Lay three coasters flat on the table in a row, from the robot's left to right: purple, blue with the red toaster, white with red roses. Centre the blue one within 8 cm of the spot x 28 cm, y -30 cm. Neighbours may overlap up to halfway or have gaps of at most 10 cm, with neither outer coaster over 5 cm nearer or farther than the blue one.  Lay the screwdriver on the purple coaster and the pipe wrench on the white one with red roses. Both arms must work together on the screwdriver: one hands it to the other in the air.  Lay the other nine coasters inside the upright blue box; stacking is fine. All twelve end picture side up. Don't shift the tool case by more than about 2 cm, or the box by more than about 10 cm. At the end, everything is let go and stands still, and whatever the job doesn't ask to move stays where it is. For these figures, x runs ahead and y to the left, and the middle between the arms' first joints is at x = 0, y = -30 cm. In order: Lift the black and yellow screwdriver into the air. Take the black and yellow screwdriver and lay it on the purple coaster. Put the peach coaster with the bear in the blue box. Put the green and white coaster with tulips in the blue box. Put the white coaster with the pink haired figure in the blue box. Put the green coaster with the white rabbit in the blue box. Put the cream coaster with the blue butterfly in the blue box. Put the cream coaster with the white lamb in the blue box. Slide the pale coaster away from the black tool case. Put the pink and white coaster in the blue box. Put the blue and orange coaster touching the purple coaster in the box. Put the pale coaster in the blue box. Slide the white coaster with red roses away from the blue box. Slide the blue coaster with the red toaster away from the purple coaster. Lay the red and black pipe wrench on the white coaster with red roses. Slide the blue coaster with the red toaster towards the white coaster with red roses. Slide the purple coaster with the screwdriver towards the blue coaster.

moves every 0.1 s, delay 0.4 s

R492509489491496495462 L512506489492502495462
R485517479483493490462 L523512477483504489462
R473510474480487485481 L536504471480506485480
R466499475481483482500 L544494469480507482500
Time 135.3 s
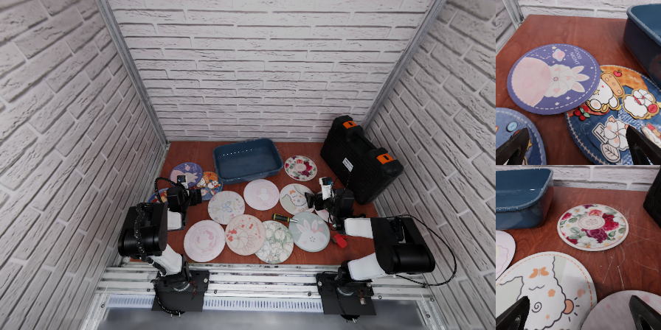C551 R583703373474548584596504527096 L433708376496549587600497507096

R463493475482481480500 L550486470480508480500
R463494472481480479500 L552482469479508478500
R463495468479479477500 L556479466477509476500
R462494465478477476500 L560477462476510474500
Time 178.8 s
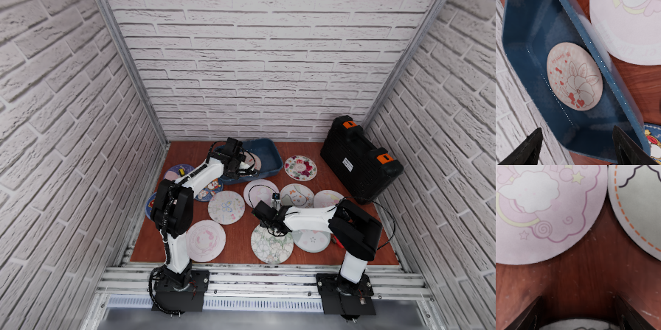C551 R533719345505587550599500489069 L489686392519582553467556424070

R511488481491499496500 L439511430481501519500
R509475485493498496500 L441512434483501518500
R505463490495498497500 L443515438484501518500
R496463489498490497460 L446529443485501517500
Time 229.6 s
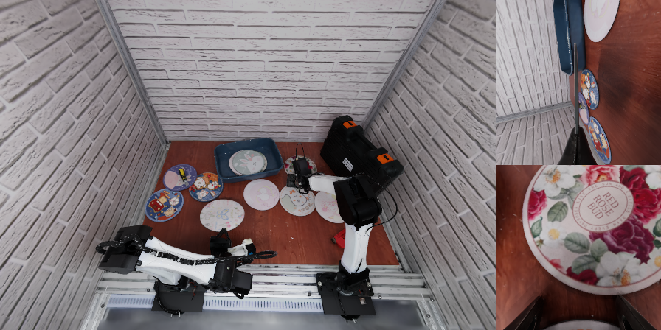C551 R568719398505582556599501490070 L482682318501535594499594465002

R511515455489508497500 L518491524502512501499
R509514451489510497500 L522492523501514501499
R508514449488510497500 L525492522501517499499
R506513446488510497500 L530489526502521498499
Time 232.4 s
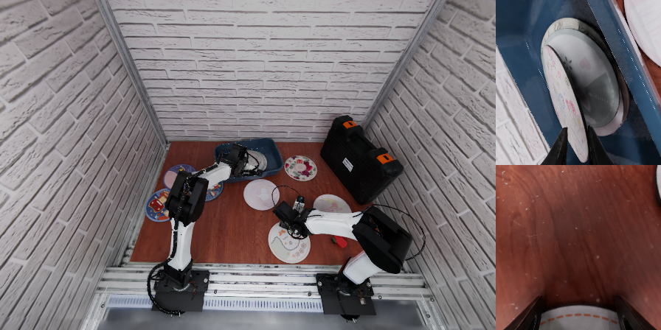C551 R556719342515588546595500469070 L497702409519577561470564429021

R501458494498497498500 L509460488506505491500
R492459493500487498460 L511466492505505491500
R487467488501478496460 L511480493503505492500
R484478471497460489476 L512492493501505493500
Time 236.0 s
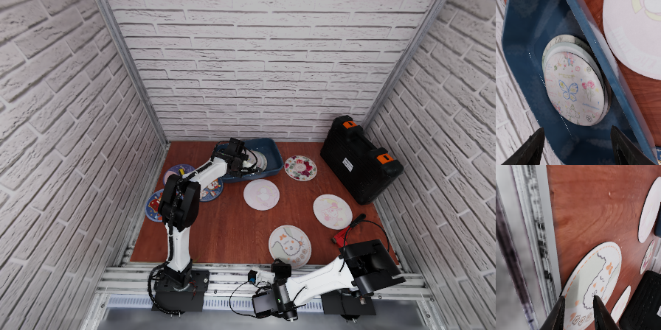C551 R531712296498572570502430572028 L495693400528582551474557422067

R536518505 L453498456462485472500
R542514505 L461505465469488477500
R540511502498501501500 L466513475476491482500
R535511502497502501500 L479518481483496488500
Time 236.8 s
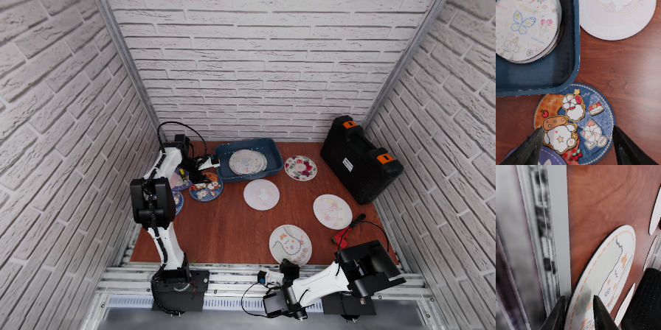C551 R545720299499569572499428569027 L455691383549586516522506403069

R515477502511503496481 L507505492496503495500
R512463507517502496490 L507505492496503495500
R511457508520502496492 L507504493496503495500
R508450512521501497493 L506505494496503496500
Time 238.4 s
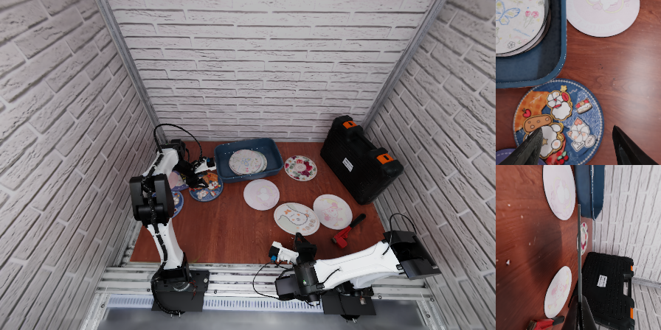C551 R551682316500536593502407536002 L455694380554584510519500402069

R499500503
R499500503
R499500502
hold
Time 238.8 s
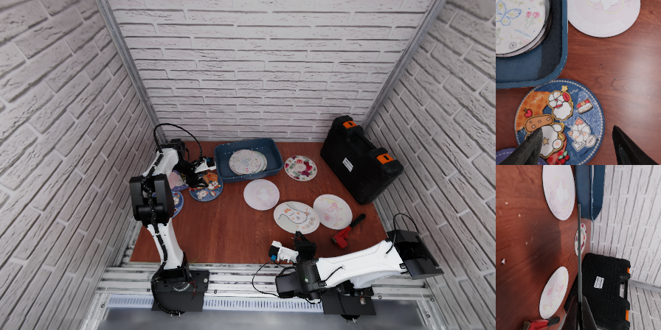C551 R550681316500536593499407536002 L455693380554584511519500402069

hold
hold
hold
hold
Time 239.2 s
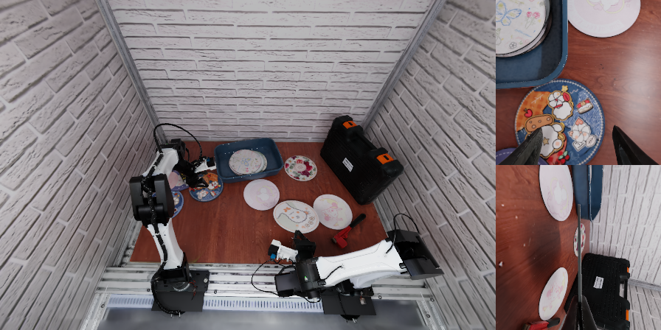C551 R550681317500535594501406535002 L455693380554584511519500402069

R490499507501497502499
R479496514502494504499
R476492520502492505499
R475488521502490506499
R475486521502489504499
R475486522502488503499
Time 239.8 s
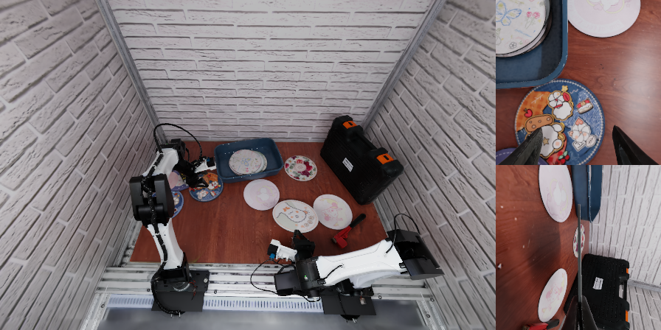C551 R549682319499535594500406535002 L455693380554584511519500402069

R472486521501486503499
R469487520500483504499
R462483524501479505499
R457479528502476507499
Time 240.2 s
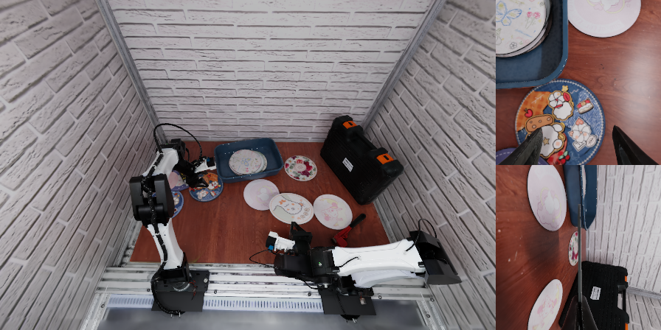C551 R547679327494532594500405532002 L455693380554584511519500402069

R453475537504472507499
R449471543506469507499
R447475553507470506499
R445476558507470505499
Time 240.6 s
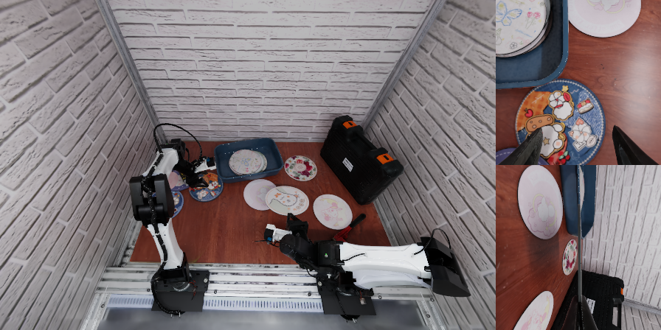C551 R543678336487534593494406533002 L455693380554584511519500402069

R442474565505474507499
R442472568505476508499
R443475569504478508499
R446481568503479507499
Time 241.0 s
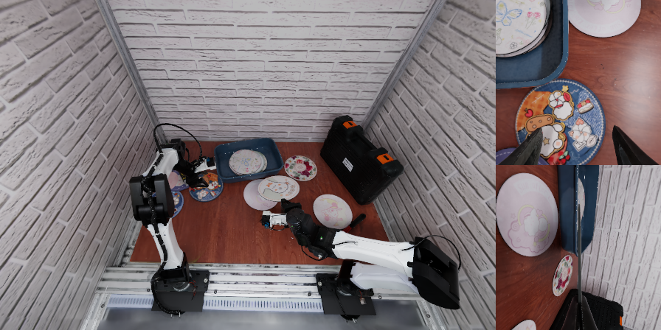C551 R538681354475538589485408535002 L455693380554584511519500402069

R449486567502480506499
R450488567501481505499
R454494563498483503499
R458500559496485501499
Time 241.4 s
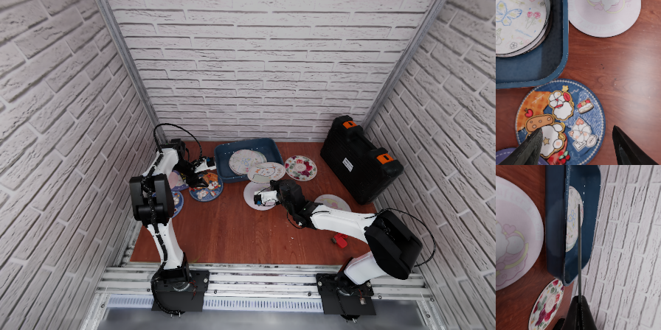C551 R527682379466541585481409537002 L455693380554584511519500402069

R465514544492488498499
R471528532488490495499
R477538515484492493499
R480541507481493493499
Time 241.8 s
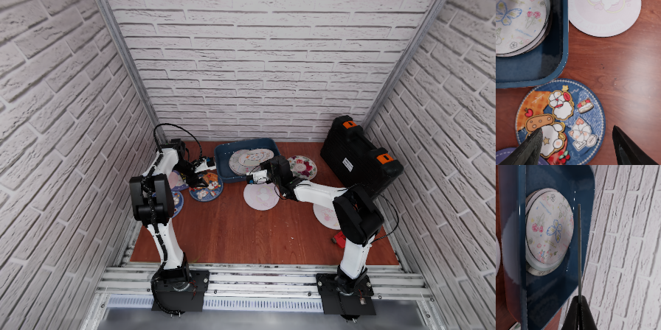C551 R517682403459543581478410537002 L455693380553584511519500402069

R488539494480493492514
R495539485477494491509
R501547476473494488517
R501542477473495489509
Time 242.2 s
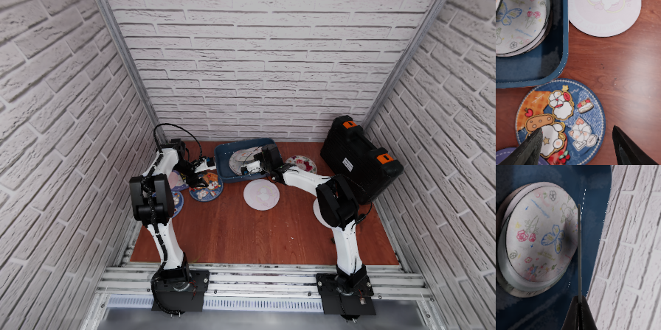C551 R512692414462556574470417547002 L455694380553584511519500402069

R497520483480495494512
R494502488486495498506
R493481489494495503500
R492466490501495507500
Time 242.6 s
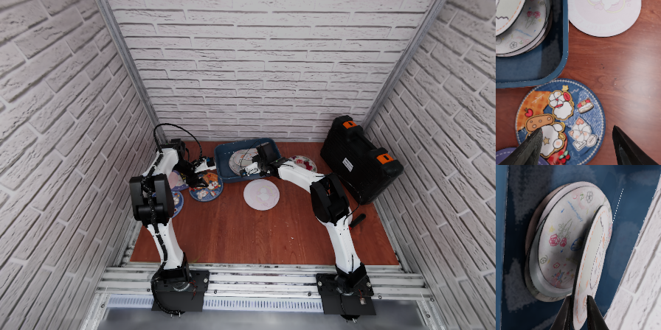C551 R513703412470574560460433563021 L455694380553584511519500402069

R494466487502495508500
R494458487504495509500
R490458493505495510500
R488467497504495509500
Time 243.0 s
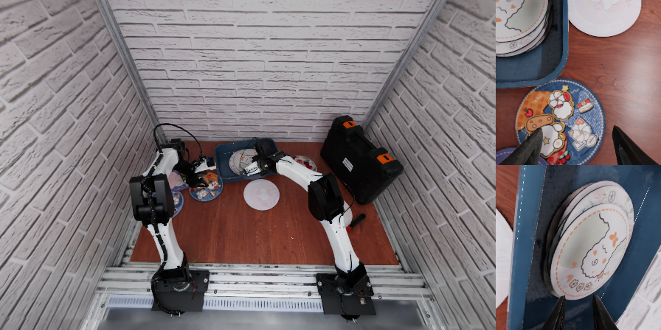C551 R514702410474581553456441568026 L455694380553584511519500402069

R487478498503495508500
R487484498502495508500
R487484498502495508500
R486484498502495508500
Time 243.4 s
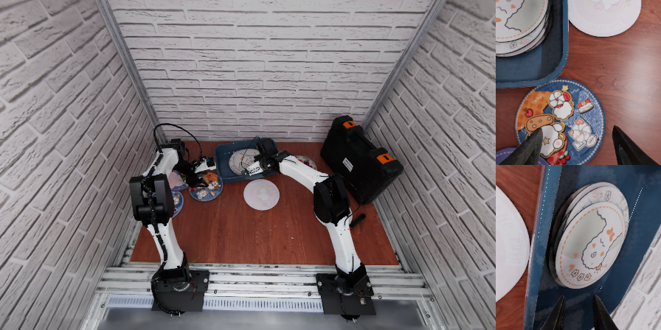C551 R516696407473579555457439567026 L455694380553584511519500402069

R487482499502496507500
R490483499502497506500
R493488500502498504500
R495493500
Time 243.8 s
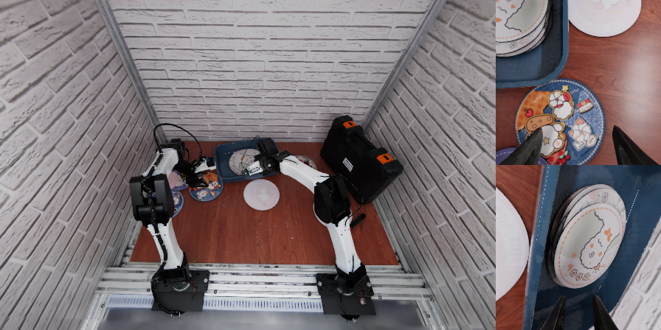C551 R515696407471579554457439567026 L455694380553584511519500402069

R498499500
R500503499
R501503499
R501503499
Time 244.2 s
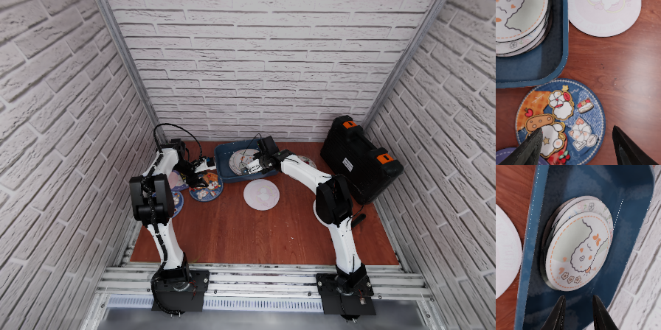C551 R513691407466576555459435564026 L455694380553584511519500402069

R507493498499505501540 L500500502501499500500
R514482497498510503540 L500499504
R529463496500521509540 L509502503503498501500
R542448495501530514525 L519504501504497501500
R560458492501540519515 L542509490504497500500
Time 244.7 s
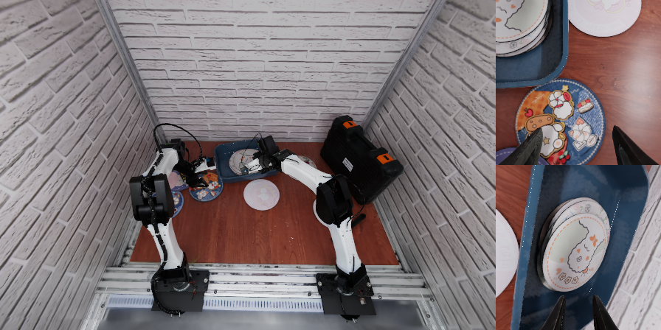C551 R513691407465576555459435564046 L455693380553584511519501402069

R570472492500548524500 L562508481505497500500
R577495488497551525500 L575503479506498499500
R577505487496553525500 L577502485507496499500
R576506486497553526500 L577504498506494498500
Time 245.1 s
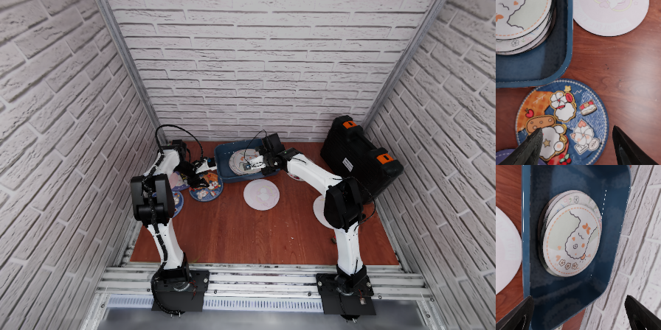C551 R522678403469571563481430569090 L459698380553584512522500402069

R576502485498553526500 L578508505504494498500
R575497486501553527500 L579509511503494498500
R575495487503553527500 L579514513501494499500
R574496487507552528500 L578514518500494500500
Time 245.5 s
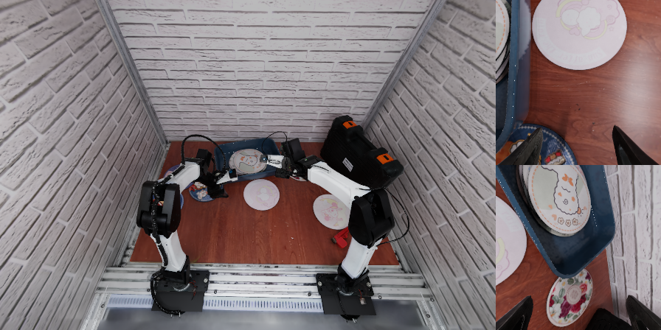C551 R546678396487571570530436571090 L485702370552585510518500402069

R574496487510552528500 L577510522500495500500
R572503490514550528500 L575505529501495499500
R570508494518548528500 L574504532501496499500
R567525495520545526500 L566507531501497499500
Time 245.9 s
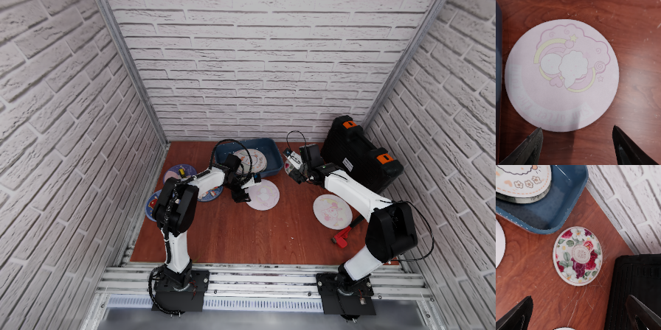C551 R569677390505569572574449544090 L511708369552585508518499402069

R565537496521543525500 L558511527501498499500
R564546495521541523500 L536515516501498499500
R564547495522541522500 L519516508
R558550496519537518500 L506514502
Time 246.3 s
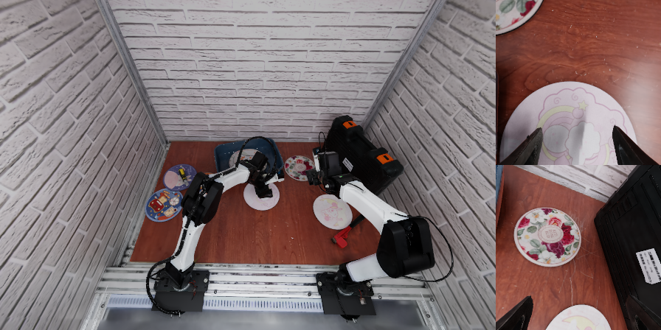C551 R591682384523565573595468498090 L536710380554584510519500402069

R552554494515533515500 L505511503
R534542496510522509500 L505508504503500499500
R521531498506514505500 L505509503503500499500
R510517503505508502500 L504511501
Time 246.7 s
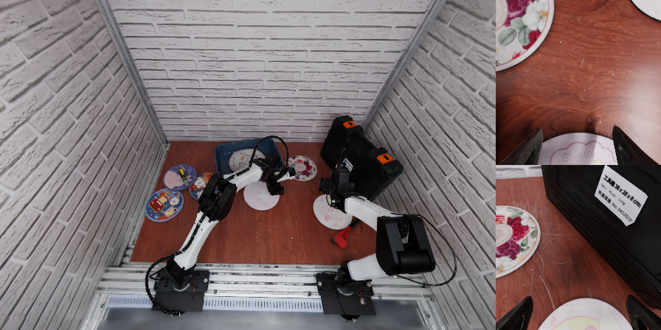C551 R611701378538562568590490458090 L545716383553584510520499402069

R508515503503506500500 L503514500
R508516499501505499500 L502516499
R507518497500505499500 L502516499
R507516496499505499500 L502514498
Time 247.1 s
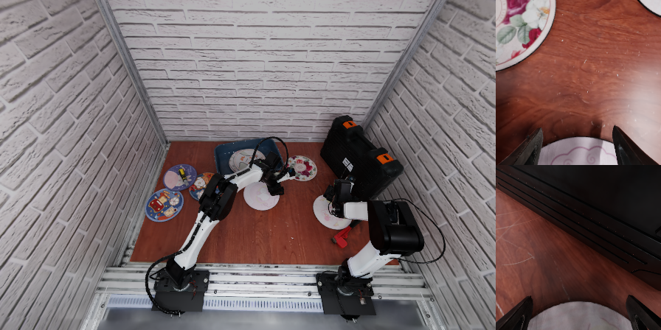C551 R618713376543563565583500445090 L545717384554583511520500402069

R507515497499505499500 L502511498
R507514496499504499500 L502508499
R508515495498504499500 L502507499
R507514494498504499500 L502506499
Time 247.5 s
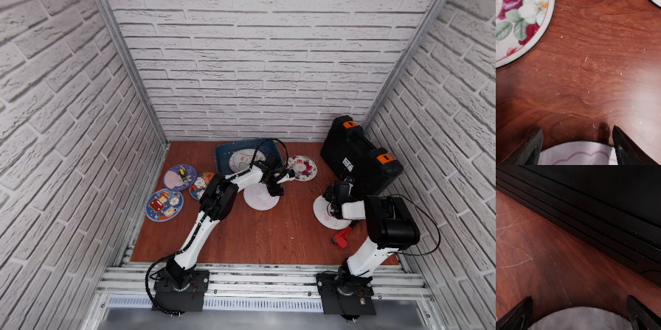C551 R618716377543562565583501444090 L545719384554584511520500402069

R507511495498504499500 L502506499
R507510495498504499500 L502505499
R506510496498504499500 L501505498
R506510496498504499500 L501505497
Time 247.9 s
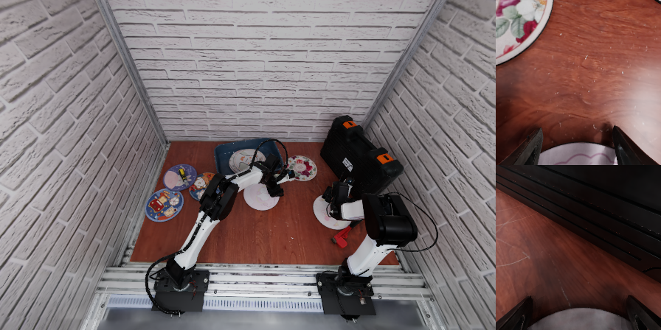C551 R618718377544562565583501444090 L545720384554583512520501402069

R506510496498504499500 L500505497
R506508496498504499500 L499505496
R505504497499503499500 L498505496
R504504497 L498505496
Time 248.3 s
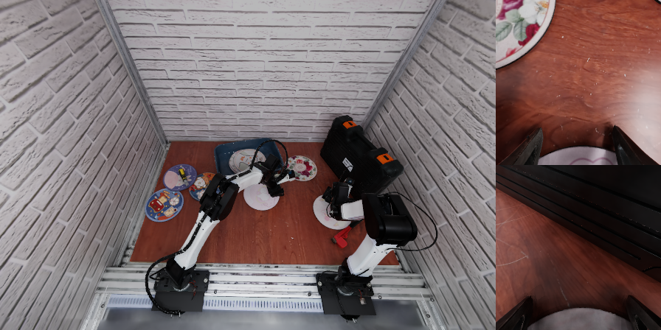C551 R618718376544563565582501443090 L546720385555582513520502402069

R502504497 L498505496498500502500
R501504497 L498505496
R500504497 L498505496
R500504497 L498505496
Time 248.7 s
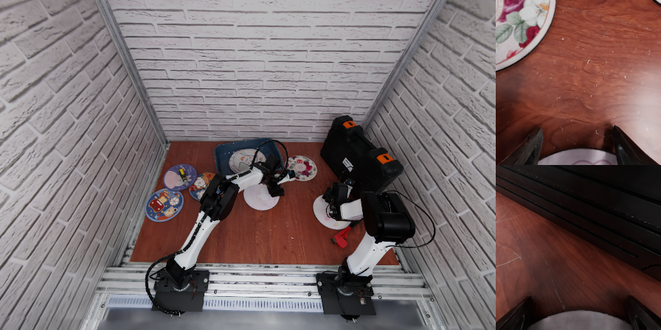C551 R619719376546562564581500441090 L546720385555582513520502402069

R500504497 L498504497
R500504497 L498504497
R500504497 L499504497
R500503497 L499504498
R500503497 L499504498
R500503497 L499504498
R500503498 L499504498
R496511488493499501500 L490510492496500504500
R493518478489499501500 L482516487493499507500
R491517473489501501500 L477515489494497507500
R490517468489502500500 L473514492495496506500
R488518462488506500500 L467513495496490506500
R485518459487508500500 L464512499496485507500
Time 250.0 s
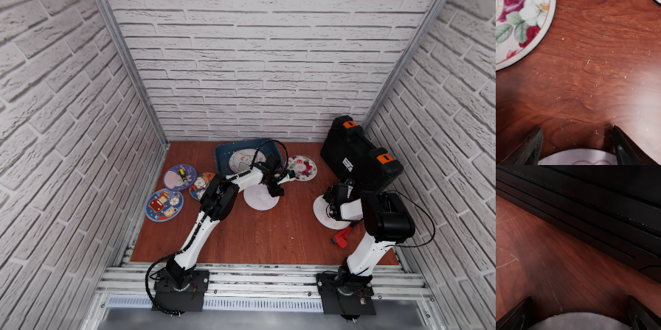C551 R620719376547562563580500441090 L546720385555582513521502402069

R481519456485509502500 L460512500496481507500
R479519454484509503500 L457512503496478507500
R477519454483508505500 L452512503497475508500
R475518455483508506500 L449511504497473508500
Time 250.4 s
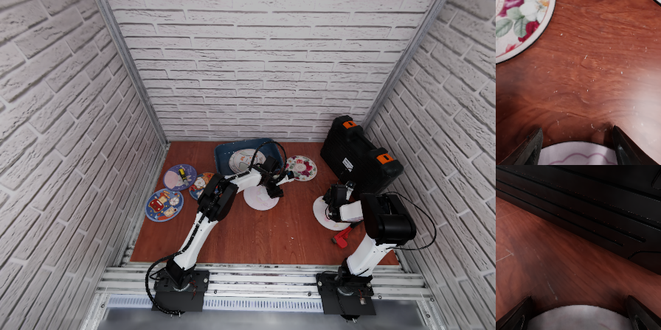C551 R618719372551562560576500435090 L544720383556582516525501403069

R473517456483507507500 L446512503496472508500
R471516457484507507500 L445512502496471508500
R470515457484506508500 L445512499495471508500
R469514458485506509500 L445512496495472508500
